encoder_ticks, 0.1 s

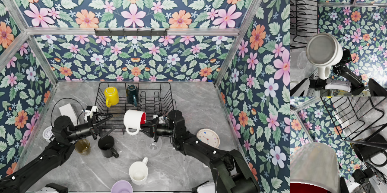R joints 24 80 35 27 -50 100, 282 -41 180, 25 94 -22, -46 -9 -89, 8. L joints -17 64 28 35 52 -91, 269 85 251, 36 -93 -3, 3 -2 100, 93. Camera -115 -57 900, 63 -1 -78, -1 -100 1
2320,2962,2444,2350,1483,3191,8,1857,2782,2372,2449,2636,1018,93

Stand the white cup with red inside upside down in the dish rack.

2334,2964,2435,2517,1483,3241,0,1864,2791,2369,2482,2657,1003,93
